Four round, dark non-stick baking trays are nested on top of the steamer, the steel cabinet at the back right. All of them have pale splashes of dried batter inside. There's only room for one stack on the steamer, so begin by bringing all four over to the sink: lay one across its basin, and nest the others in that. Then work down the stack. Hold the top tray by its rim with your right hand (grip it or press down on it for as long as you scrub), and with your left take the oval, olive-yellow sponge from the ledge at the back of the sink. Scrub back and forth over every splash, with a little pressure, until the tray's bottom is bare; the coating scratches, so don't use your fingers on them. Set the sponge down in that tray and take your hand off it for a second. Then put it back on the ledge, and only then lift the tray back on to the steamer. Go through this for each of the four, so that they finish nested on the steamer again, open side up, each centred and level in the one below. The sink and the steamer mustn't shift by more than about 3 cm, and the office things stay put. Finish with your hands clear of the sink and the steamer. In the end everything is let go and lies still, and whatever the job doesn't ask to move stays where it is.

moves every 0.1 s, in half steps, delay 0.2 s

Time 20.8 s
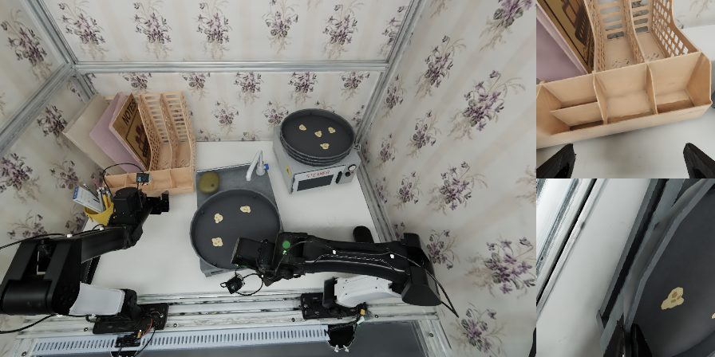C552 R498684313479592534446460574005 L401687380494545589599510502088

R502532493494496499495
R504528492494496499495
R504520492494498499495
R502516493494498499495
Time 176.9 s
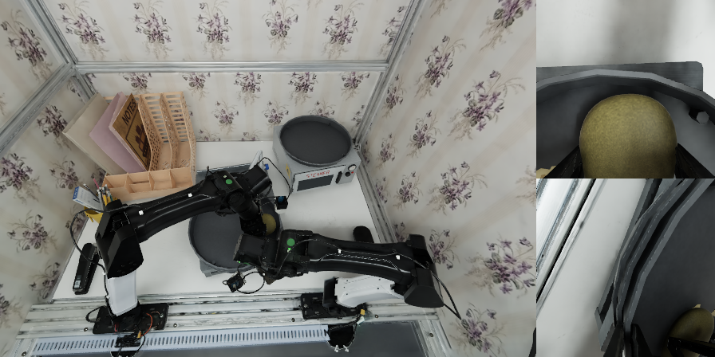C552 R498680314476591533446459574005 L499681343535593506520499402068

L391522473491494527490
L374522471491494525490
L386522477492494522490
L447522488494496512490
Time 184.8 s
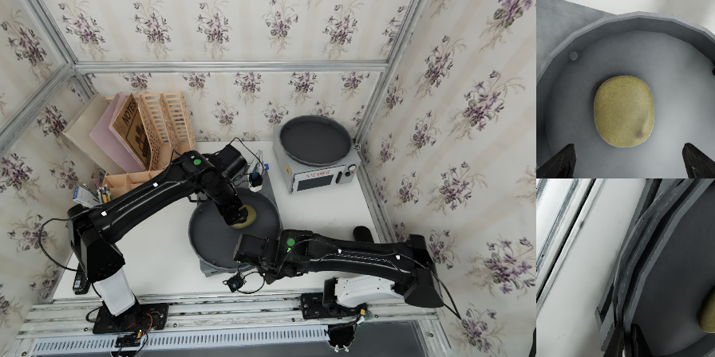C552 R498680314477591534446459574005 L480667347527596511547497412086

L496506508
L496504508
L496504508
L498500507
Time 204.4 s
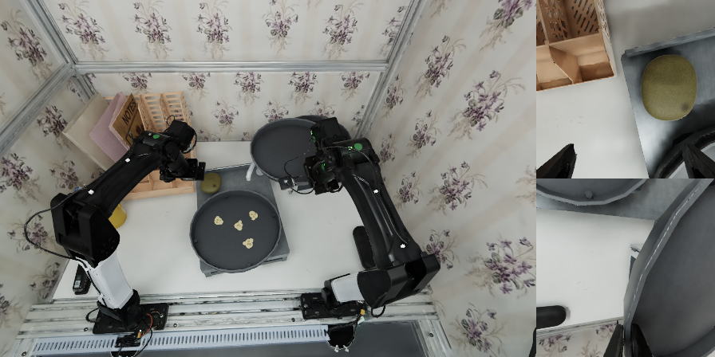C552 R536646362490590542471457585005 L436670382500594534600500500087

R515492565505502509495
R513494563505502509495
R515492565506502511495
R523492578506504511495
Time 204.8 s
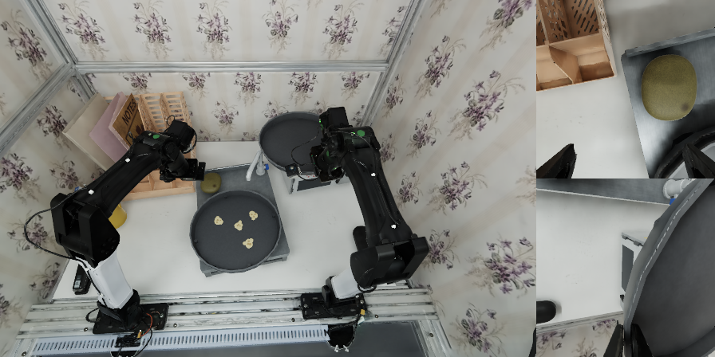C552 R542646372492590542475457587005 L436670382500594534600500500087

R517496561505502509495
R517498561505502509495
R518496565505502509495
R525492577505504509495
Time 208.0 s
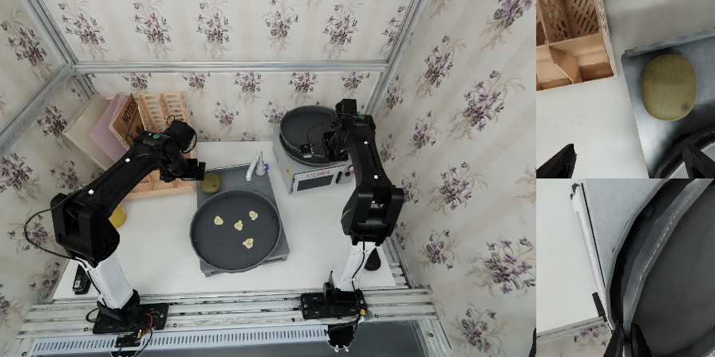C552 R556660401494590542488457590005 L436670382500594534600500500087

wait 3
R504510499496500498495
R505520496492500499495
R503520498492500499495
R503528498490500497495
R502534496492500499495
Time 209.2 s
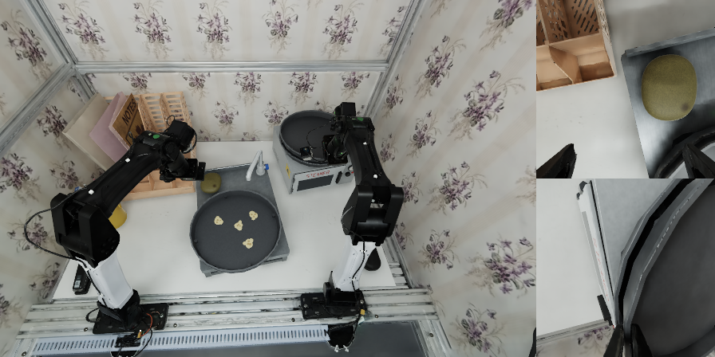C552 R556665399494592539488460591005 L436670382500594534600500500087

R502526503
R502516503
R502512499
R502512496
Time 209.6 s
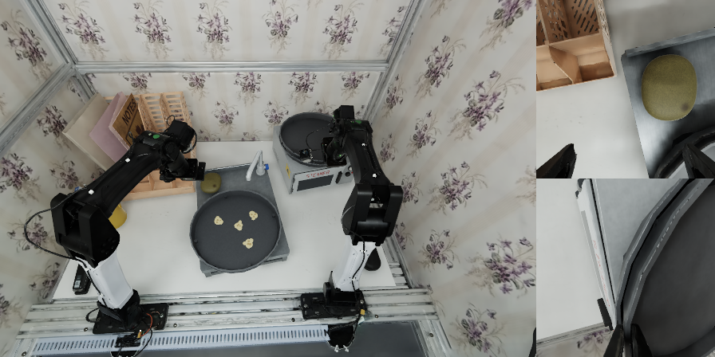C552 R556667400494591540488460591005 L436670382500594534600500500087

R502512496
R502512496
R502510496
R502510496
R502510496
R502510496
R502510496
R502510496
R500510497
R500510497
R500508497
R500508497
R500508497
R500508497
R500508497
R500508497
R500508497
R500506497
R499506496
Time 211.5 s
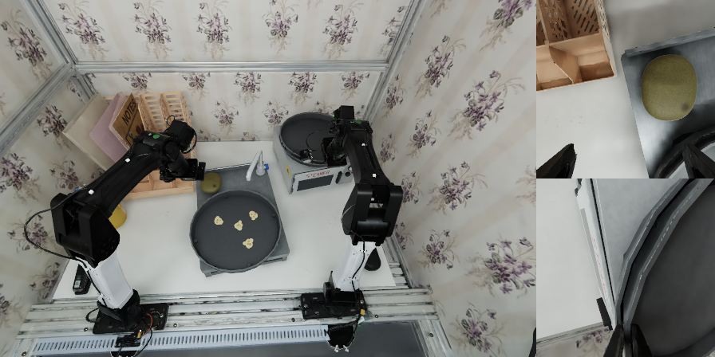C552 R557667401494592540487460591005 L436670382500594534600500500087

R499504496
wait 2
R499502496497500500520
R499502498499500498520
R499500498500500500516
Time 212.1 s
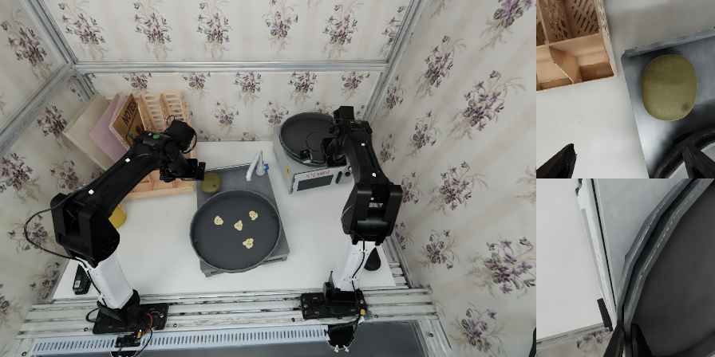C552 R557668400494592539487461591008 L436670382500594534600500500087

R500490503
R499490506
R499490506
R499466493
R501444482
R490440455504496499500
R477438432507492499500
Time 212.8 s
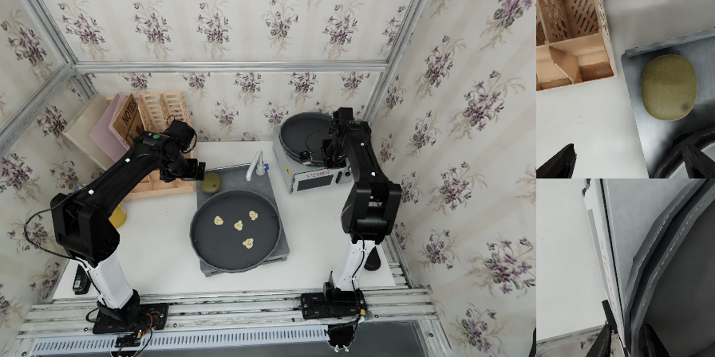C552 R557668399494593536487464592024 L436670382500594534600500500087

R467444412507490499500
R472462428504490499500
R464478434503488500500
R463492433500488500500
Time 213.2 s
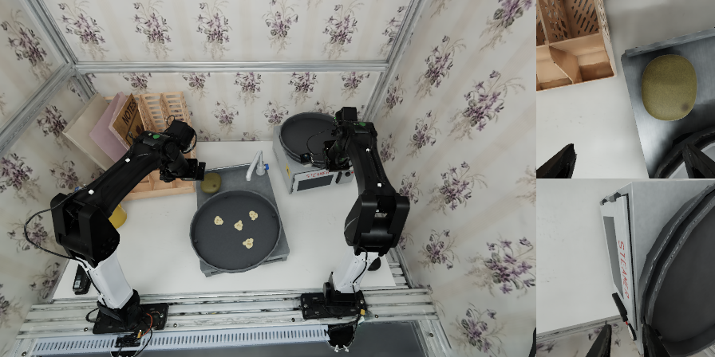C552 R554661388494592539485461591024 L436670382500594534600500500087

R457498419500486500500
R465486439504488499500
R467482437506488501500
R465486436506490501500
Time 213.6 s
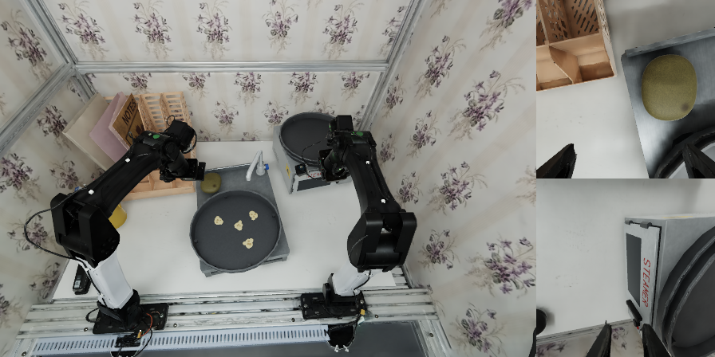C552 R549661378491593536479463590024 L436670382500594534600500500087

R459496421503488500500
R467492437503490500500
R469490438503492500500
R468492433503492500500
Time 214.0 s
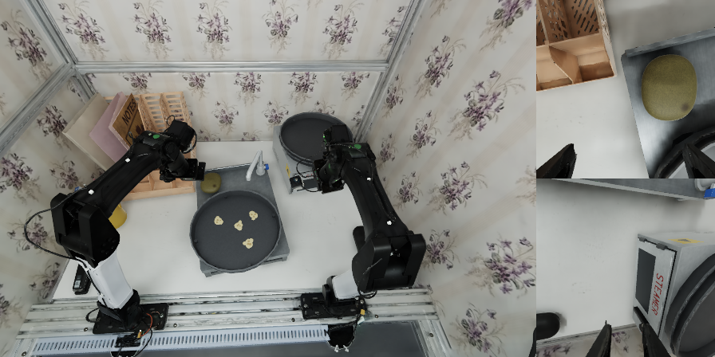C552 R543660367489592538474461588024 L436670382500594534600500500087

R462498418500488500500
R471494434500492500500
R472494435502492499500
R469502431500492500500
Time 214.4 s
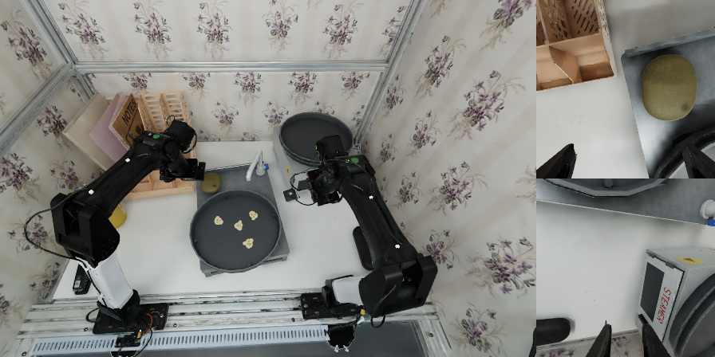C552 R537660356486592538468460586024 L436670382500594534600500500087

R461506417499490498500
R472500435
R472502441500496500500
R468510439500496500500
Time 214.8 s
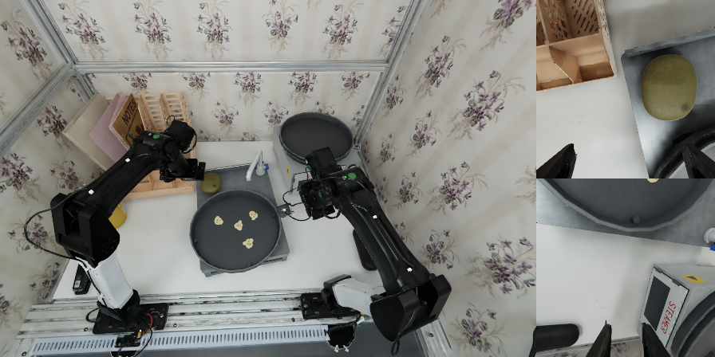C552 R531660346484591537462460583024 L436670382500594534600500500087

R458516426500494500500
R471508444
R472506448503500500500 L508504504
R467510447502500499500 L516508508499500498500
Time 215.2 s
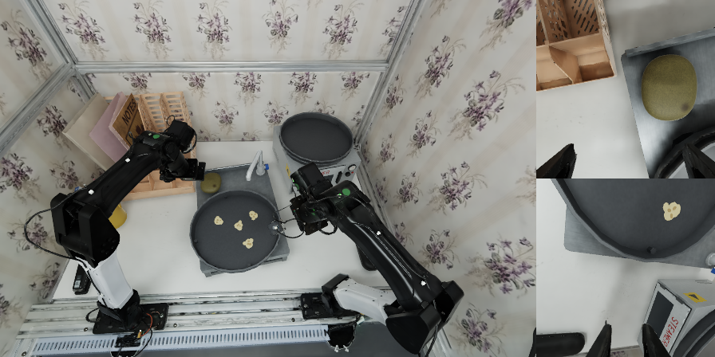C552 R524662336481592535456460581024 L436670382500594534600500500087

R454516434502496499500 L523512513
R469512453 L520510512497498500500
R471510456501504502500 L531510517
R469510453502502503500 L538512519496498498500
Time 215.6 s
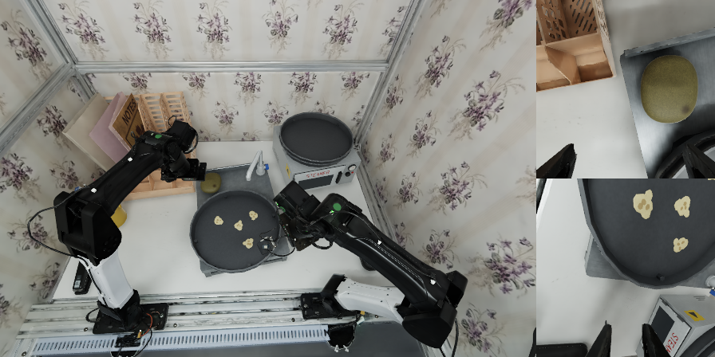C552 R516665326480592534451461578024 L438672383500595532600500500087

R457512442503498500500 L542516521
R467512455501500502500 L532516515494496499500
R474510467503504500500 L527516509494496499500
R476510473 L523510510494496499500
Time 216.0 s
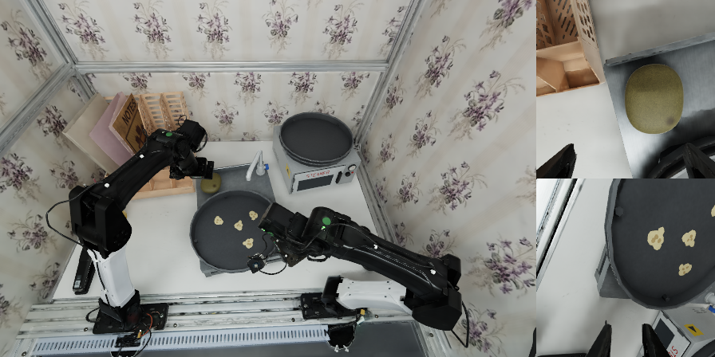C552 R510666317478592533447461575024 L443674386501595531600500499087

R476508473504502502500 L522508508
R477508477 L521510507
R482506484502502503500 L517510502
R483504488 L515508503
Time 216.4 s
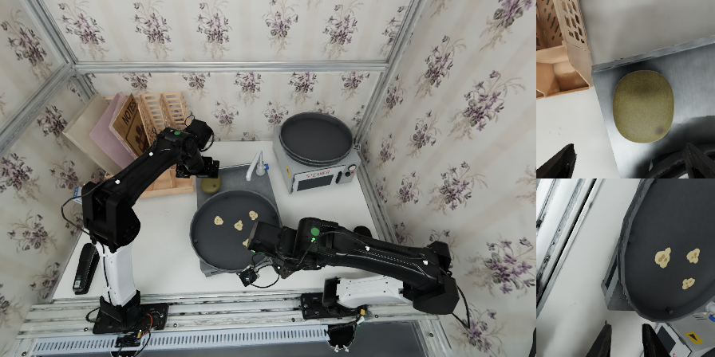C552 R507668312479592533447461575024 L446676388501596530600499500087

R483502491 L514504505497498500500
R483502491502500503500 L512506506
R481502489 L511506504
R481500489 L512508503
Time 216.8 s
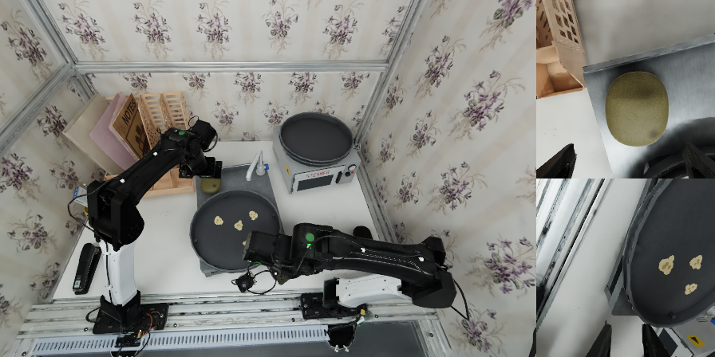C552 R505669310479592533447461575024 L448677389501596529600499500087

R482498494 L510506500
R486496498504500505500 L508504501
R488494501504500505500 L506502501
R490494503504498505500 L503502500
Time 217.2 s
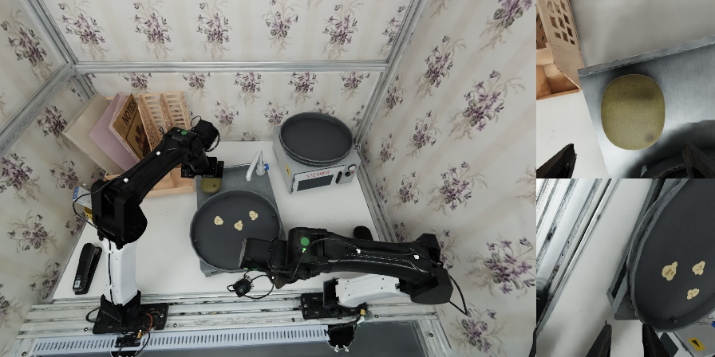C552 R504670308480592532446462575024 L449677389501596528600499500087

R491494502504498505500 L503502500
R491494502504498505500 L504502499
R491494502 L503502500
R494496502
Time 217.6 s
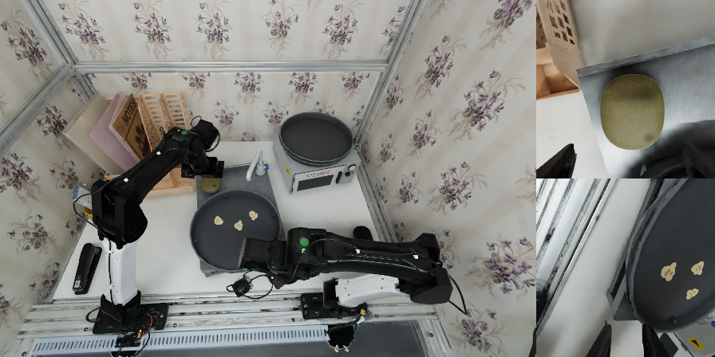C552 R503670308479592533446461575024 L449677389500596528600499500087

R497496502
hold
hold
hold
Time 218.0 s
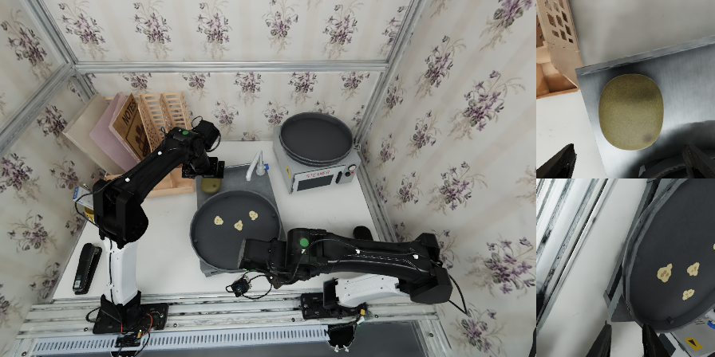C552 R503669309478591534447459574024 L449678389500596528600499501087

R496512505 L501514504498500501500
R493526511 L503528510
R491542517 L504536512
R488550520 L504534515
R485546519500498503500 L503530513
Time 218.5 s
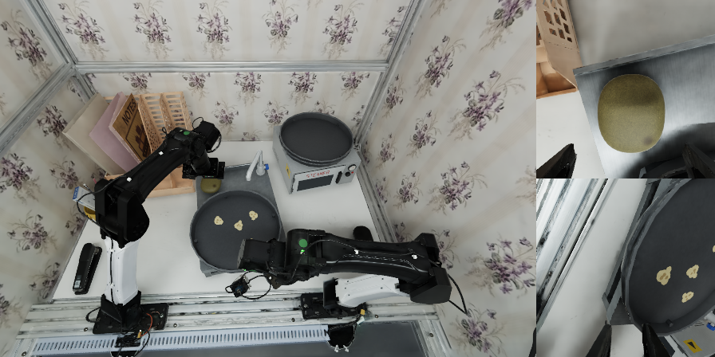C552 R502672309478591534446459574024 L450680390500597526600500501087

R484536512 L500526510
R485532509 L499530508
R486526508 L499532508
R489526506 L497532510
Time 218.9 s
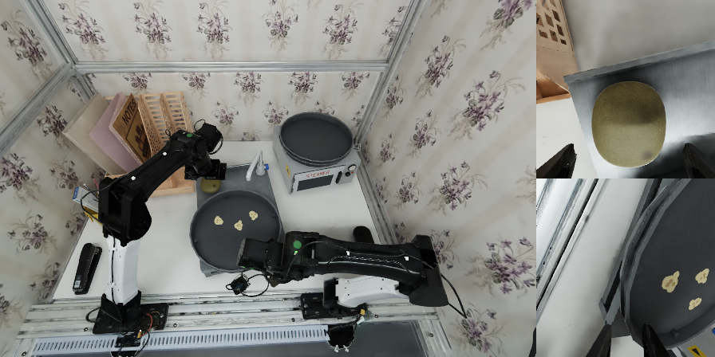C552 R501678312477591536447458573024 L450683391500596527600500501087

R492522503 L498526507
R494524502 L498524507
R495524504 L498524507
R497528502 L498528507
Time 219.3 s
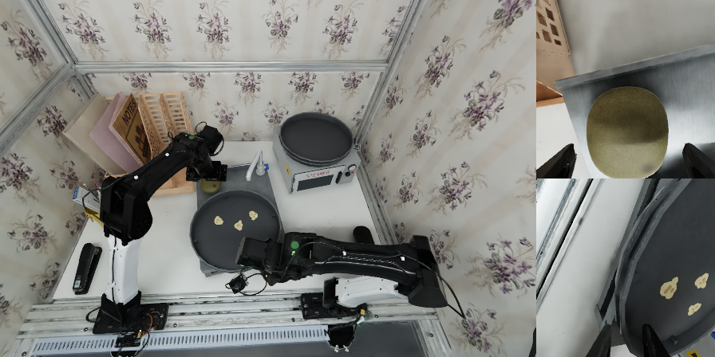C552 R499680314475590536447456573024 L451686392500596527600500501087

R497526502495498496500 L496530505
R498522501495498496500 L497524502
R500516500 L497518502
R500514497 L497514502
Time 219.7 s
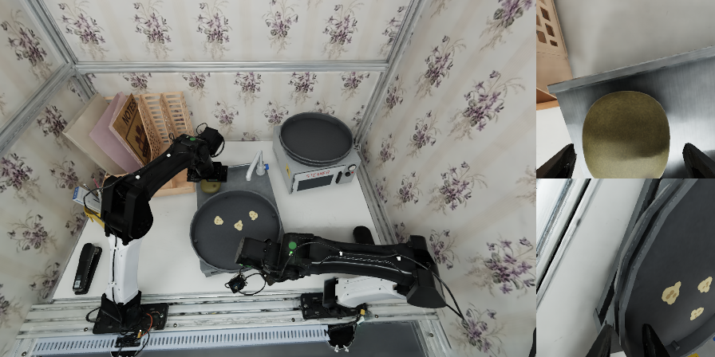C552 R499682315476590536447457573024 L451688392500596527600500501087

R502514496 L497514502
R503514498 L497514500
R503514498 L497512500
R503512498 L497510500
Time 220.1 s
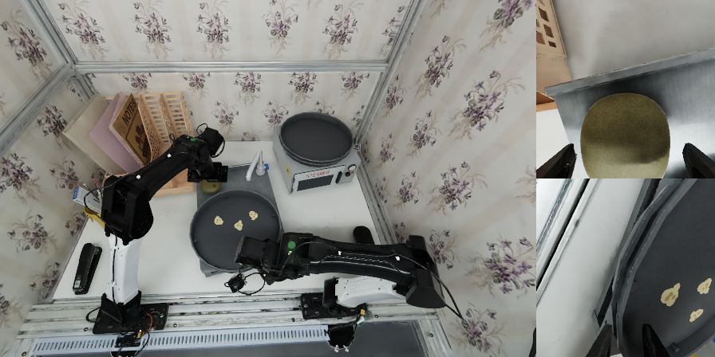C552 R498682314475590536446457572024 L451688393500596527600499501087

R502506499 L498506501
R502502499
hold
hold
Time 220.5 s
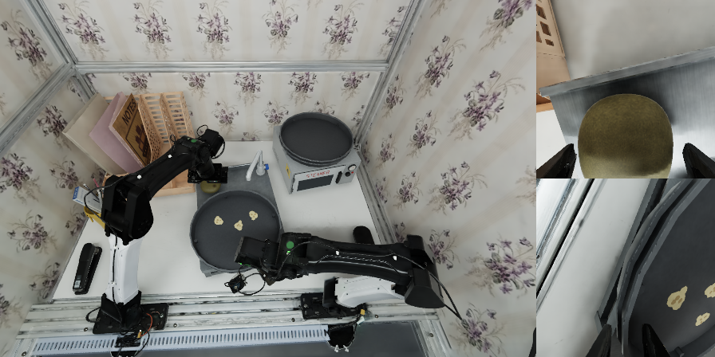C552 R499683314476591534446459573024 L451689393500596527600500501087

hold
R500500500500500500476 L497500500500500500460
R500500500500500500476 L497500500500498500460
R500500500500500500491 L497500500500498500460
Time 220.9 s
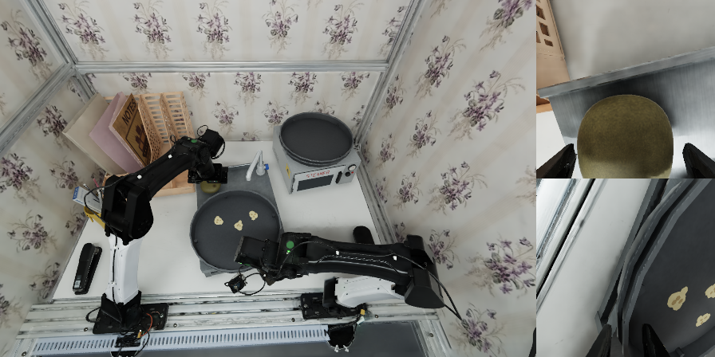C552 R499683314476591534446459573007 L451690393500596527600500501069

R500500500500500500495 L497498500500498500460
R500500500500500500495 L497498500500498500460
R500500500500500500495 L499498498500498500460
L497474500
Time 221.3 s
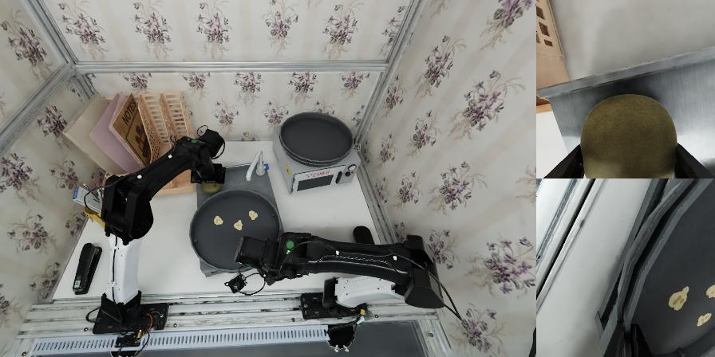C552 R499684314476591534446459573005 L451690393500596527600500501068

L497448500
L500420500500514500490
L500402500500528500490
L500416487498542501490
L504438472493552501490
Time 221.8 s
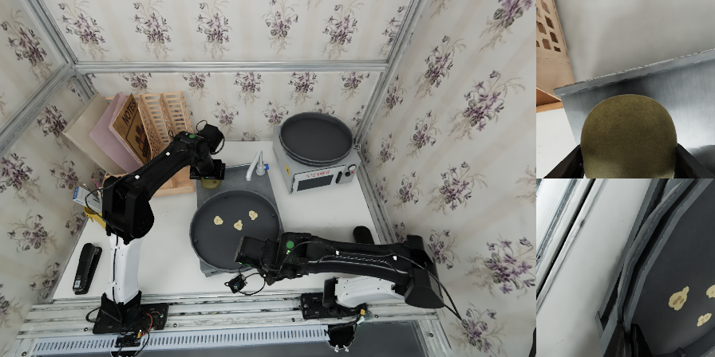C552 R499684314476591534446459573005 L451678395502595531600500495068

L514464449490556503490
L527462436492560499490
L538462425498560497490
L545456414502562493490
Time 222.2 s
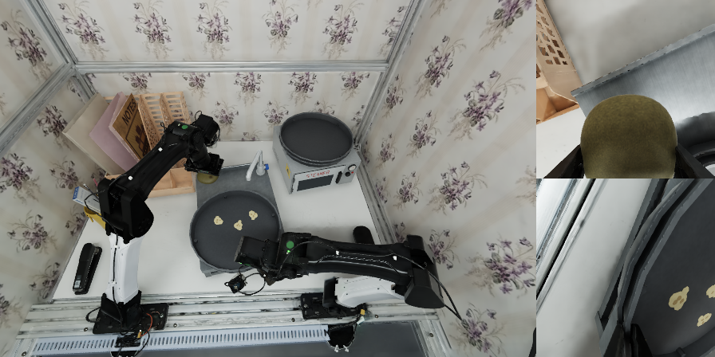C552 R499684314476591534446459573005 L451676391504597525597502475068

L555450411505562491490
L560448421510562487490
L559454426509562485490
L555462427507560487490
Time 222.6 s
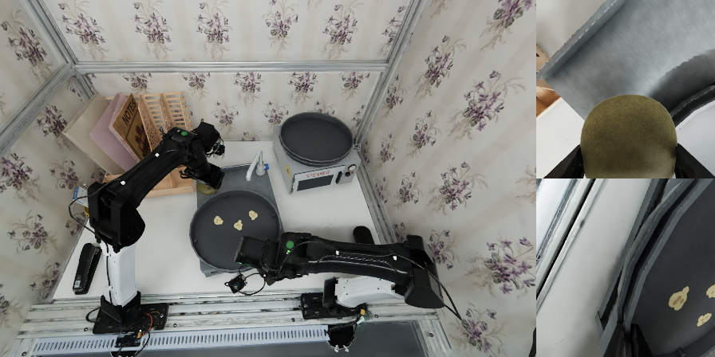C552 R499684314476591534446459573005 L455675378509598519586502449068

L556464426507560487490
L558464425507560487490
L558464422507562487490
L555462421506562485490
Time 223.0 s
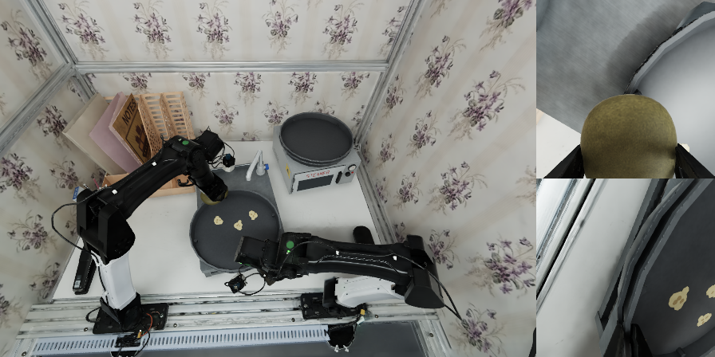C552 R499684314476591534446459573005 L461675366515598514569500428068

L553464421506560485490
L551466420505560486490
L549480424505558486490
L546494429503556485490
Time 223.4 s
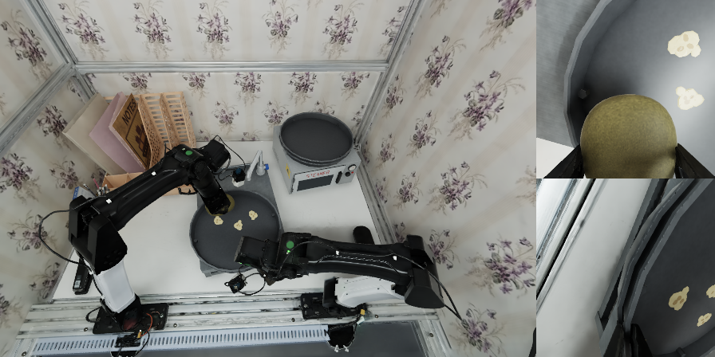C552 R499684314476591534446459573005 L467674354519598508544499410068

L535492450502540486490
L528498471503524485490
L525500486505514484490
L522508486506510485490
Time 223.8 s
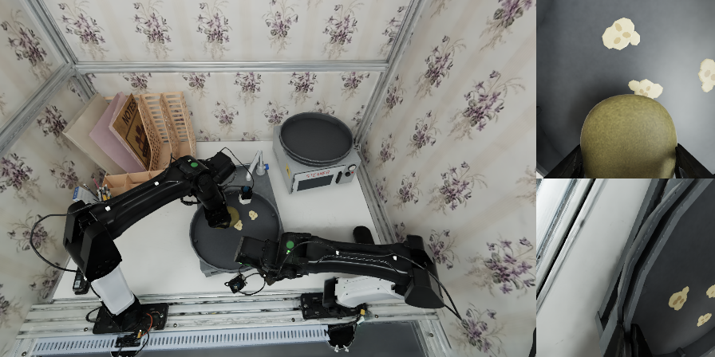C552 R499684314476591534446459573005 L470679347521598504528498404068

L523502487506508485490
L525492490506508482490
L525484493506506482490
L525484493505506484490
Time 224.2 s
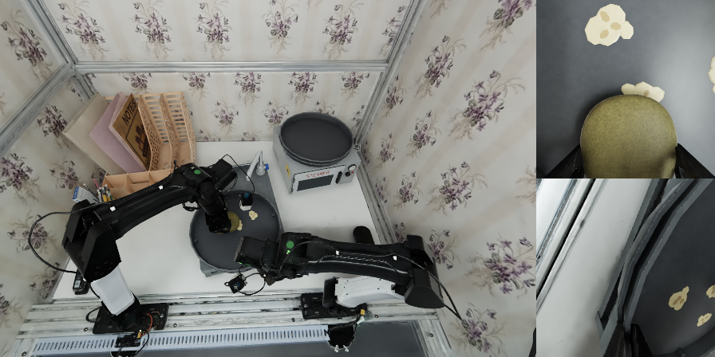C552 R499684314476591534446459573005 L470685346521598503527498404068

L525488493505506486490
L524494492503506488490
L524498492503506488490
L521498491501506489490
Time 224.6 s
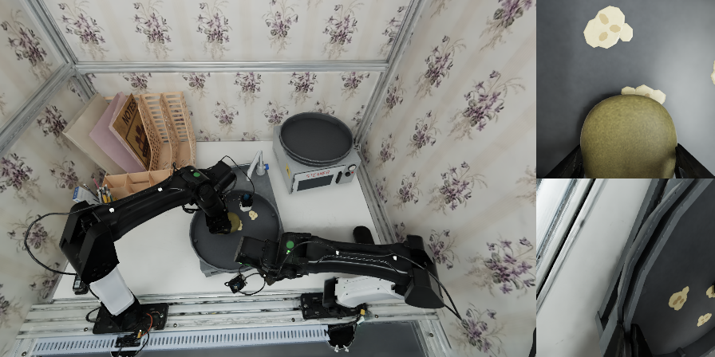C552 R499684314476591534446459573005 L470685346522597505526499404068

L521496491501506489490
L521496491500506490490
L520496490500506490490
L520496490498506491490
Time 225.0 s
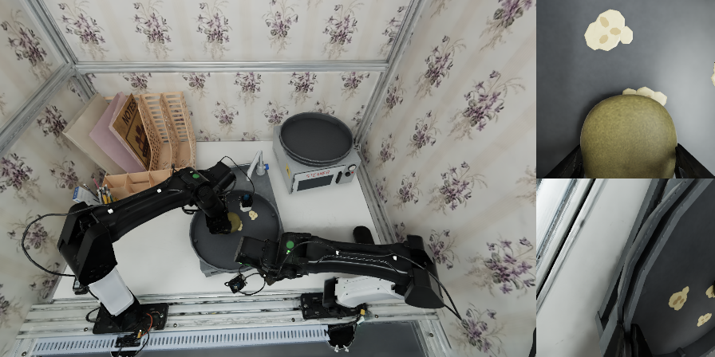C552 R499684314476591534446459573005 L470685347523597506526499403068

L520496490498506491490
L518496491498506491490
L518496491498504491490
L517496489499504493490
L514496489498504494490
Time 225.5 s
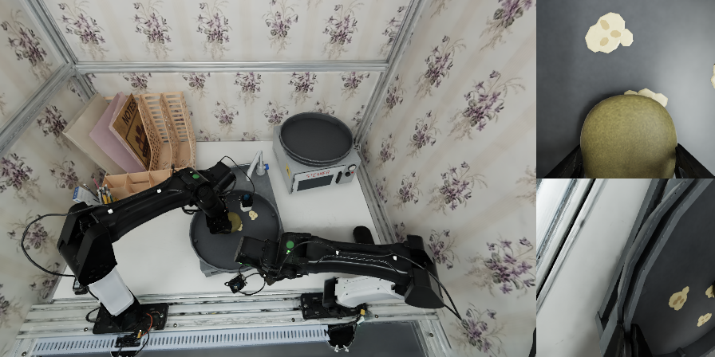C552 R499684314476591534446459573005 L471685347524597506526499403068

L513496490498504494490
L511496489498504494490
L510496490496504495490
L507496489
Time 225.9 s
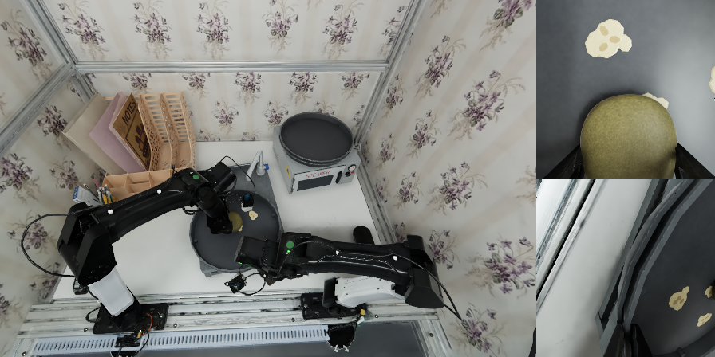C552 R499684314476591534446459573005 L472685347525597506525500403068

L505496491
L504498492
L501498494
L498498497
